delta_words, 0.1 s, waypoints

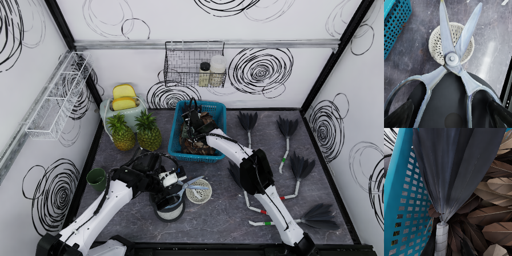R -16 844 663, -24 74 64, 95 30 1, 27. L -84 781 333, 50 85 18, 34 0 -94, 93. Camera 929, 0 78 63, 100 0 0

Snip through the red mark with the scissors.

R right 3 up 38 near 5 tipaway 0 open 1 L down 1 tipnear 1 open 1
